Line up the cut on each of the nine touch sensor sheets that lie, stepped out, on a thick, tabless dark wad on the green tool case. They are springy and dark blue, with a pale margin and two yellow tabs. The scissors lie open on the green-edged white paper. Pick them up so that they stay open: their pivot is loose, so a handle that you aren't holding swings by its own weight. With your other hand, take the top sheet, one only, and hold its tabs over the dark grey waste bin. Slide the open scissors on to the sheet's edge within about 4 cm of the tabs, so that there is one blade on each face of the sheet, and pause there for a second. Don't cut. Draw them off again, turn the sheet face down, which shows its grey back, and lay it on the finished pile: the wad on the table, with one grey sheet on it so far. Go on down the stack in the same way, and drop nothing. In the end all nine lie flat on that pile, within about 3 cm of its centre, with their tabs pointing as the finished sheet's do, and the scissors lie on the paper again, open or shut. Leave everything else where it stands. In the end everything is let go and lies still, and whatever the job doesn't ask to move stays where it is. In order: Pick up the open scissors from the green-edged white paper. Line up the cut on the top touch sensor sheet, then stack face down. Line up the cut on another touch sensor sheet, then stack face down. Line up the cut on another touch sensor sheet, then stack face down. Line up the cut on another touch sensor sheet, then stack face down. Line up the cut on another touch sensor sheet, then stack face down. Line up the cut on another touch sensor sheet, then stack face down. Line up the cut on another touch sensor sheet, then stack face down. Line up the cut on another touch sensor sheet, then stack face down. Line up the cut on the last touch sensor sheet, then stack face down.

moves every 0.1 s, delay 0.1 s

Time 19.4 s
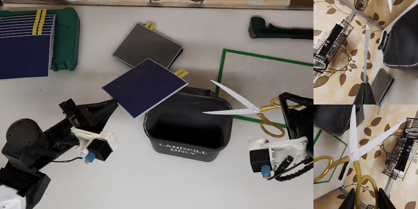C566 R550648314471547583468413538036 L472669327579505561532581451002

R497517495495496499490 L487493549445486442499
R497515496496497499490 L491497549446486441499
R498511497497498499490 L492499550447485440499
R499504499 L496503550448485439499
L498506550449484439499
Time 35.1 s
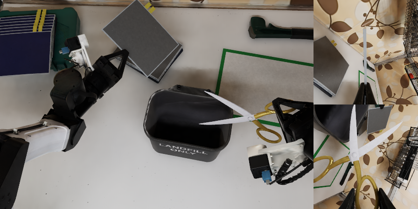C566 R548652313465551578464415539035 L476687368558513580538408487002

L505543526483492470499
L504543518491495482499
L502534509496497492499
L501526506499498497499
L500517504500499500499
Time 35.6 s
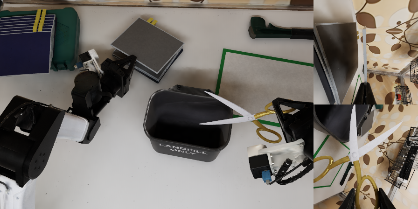C566 R548652313465551578464416539035 L478707375555518581511402515002

L500513504
L500511503
L500511503500499501499
L499508502500499501517
L500505503501499501517
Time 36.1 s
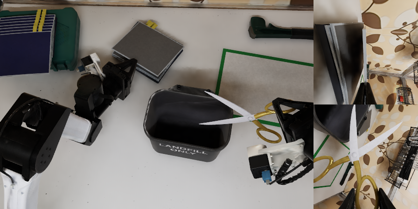C566 R548652313465551578464416539035 L478711376555519581510402516003

L499505502501500501513
L500505502
L500506502
L499506502
L499506501
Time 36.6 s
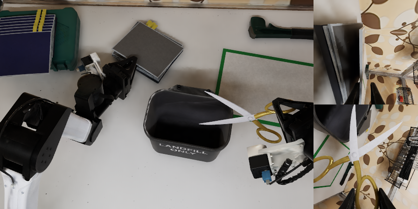C566 R548652313465551578464416539035 L478711376555518582510402515018

L499503501
hold
hold
hold
hold
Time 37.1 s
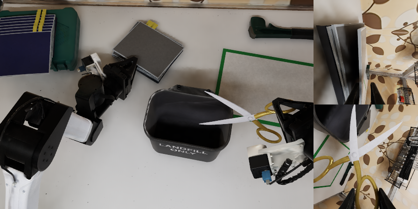C566 R548652313465551578464416539035 L478712376555518582511402515018

hold
L499512496485500509500
L497522493470500517500
L495510490475500517506
L491491488487500513506
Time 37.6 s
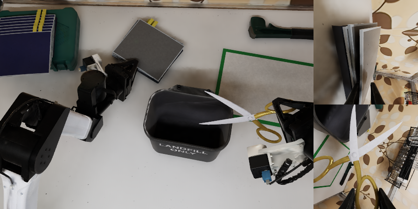C566 R548652313465551578464415539035 L478715377553532578519405526019

L480491469497503522505
L470492454502506531500
L463479447516511547505
L461461452530516557500
L455462464538518565500
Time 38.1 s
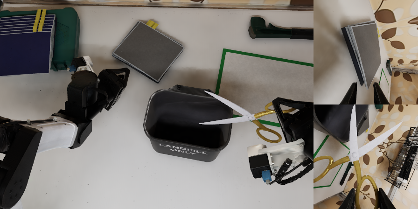C566 R548652313465551578464415539035 L471709364547545576551416518027

L449471472539517569500
L441481481538515572500
L438485485536514574500
L438484489535513575500
L439482491533512576500
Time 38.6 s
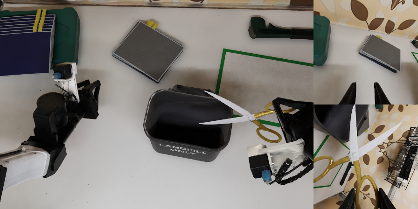C566 R548652313465551578464415539035 L450702354531538587595480475028

L440482492530511577500
L440482493528510579500
L441483494524509579500
L442486495521507579500
L446495498514504574500
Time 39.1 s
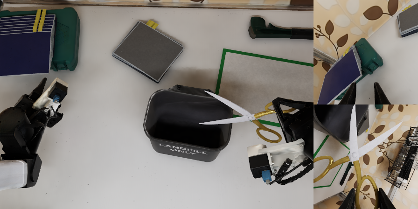C566 R548652313465551579464415539035 L423700354510524597566571475028

L449500499510502570500
L461501503506501553500
L469501507504501538500
L484497513503501521500
L493496517502501508500
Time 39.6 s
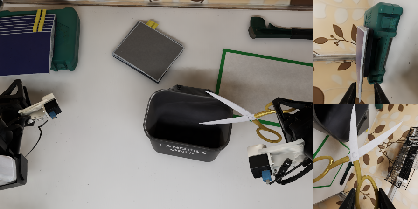C566 R548652313465551579464415539035 L403704356495518598504598482028

L499497516
L500499515
L500503510
L502506506497501498500
L503508502497501498500
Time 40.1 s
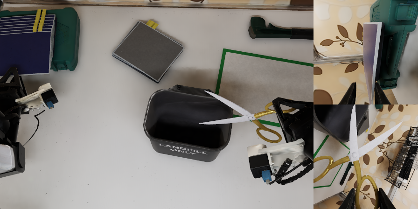C566 R548652313465551579464415539035 L401701363495512599498599488028

L503509500497501498500
L503507499497501497500
L503505499498501497500
L503504499498501497500
L503503499498501497500
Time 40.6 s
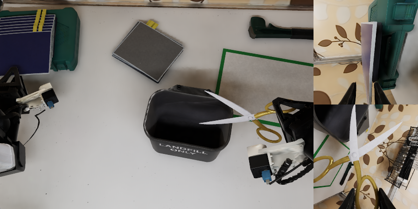C566 R548652313465551579464415539035 L401702363495513599498599486028

L503503499498501497500
L503503500
L503500500
L502499500
L501498500
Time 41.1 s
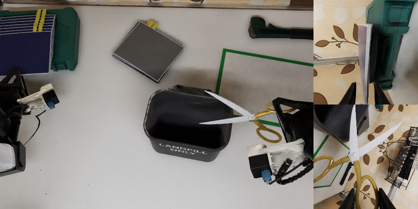C566 R548652313465551579464415539035 L402704363496516599500599484028

L500497500
L500497500
L500497500
L500497500
L500497500
L500497500
L500495500500500501488
L500494499499500501488
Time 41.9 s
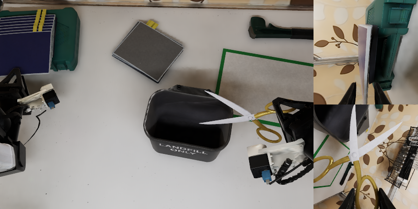C566 R548652313465551579464415539035 L402703363496516599500599484026

L500493499499500500485
L500495500498500500491
L500496501497500500487
L500494502497500500493
L501492503496500500500
